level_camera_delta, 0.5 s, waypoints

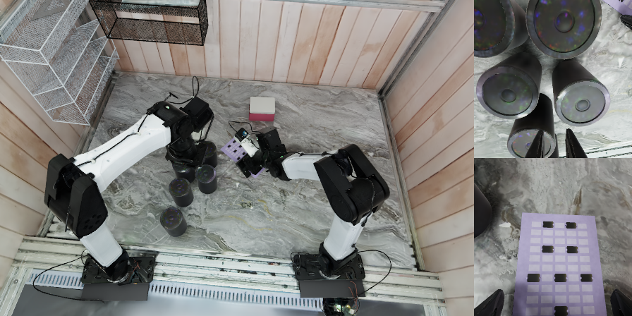R 46 844 490, -45 72 53, 68 -11 72, 93. L -123 732 389, 6 100 6, 97 -5 -24, 19. Camera 871, 1 87 49, 100 -1 0

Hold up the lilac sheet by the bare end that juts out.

R498512499503499502501 L500500500500500500499
